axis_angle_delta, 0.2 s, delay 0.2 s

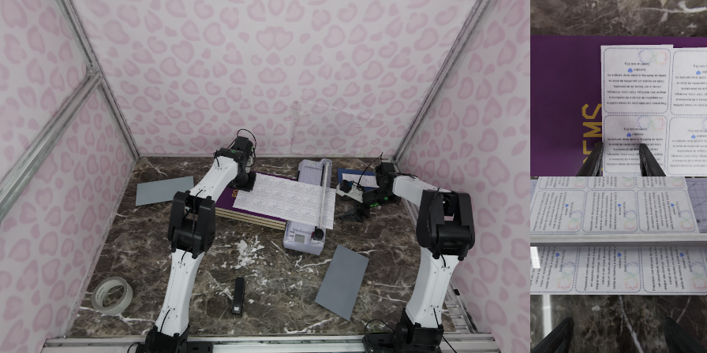R 434 -233 60, 17 67 -72, 97 -26 -1, 80. L 525 125 76, 31 -12 -94, -29 -96 3, 34. Camera -112 101 889, 65 -5 -76, -5 -100 3

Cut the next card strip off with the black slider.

right position: -3.8 0.5 6.5; rotation: 0.79 -0.58 -0.20 14.2; gripper: 8.0
left position: 0.4 -0.4 4.6; rotation: -0.37 -0.93 0.00 5.6; gripper: 2.9
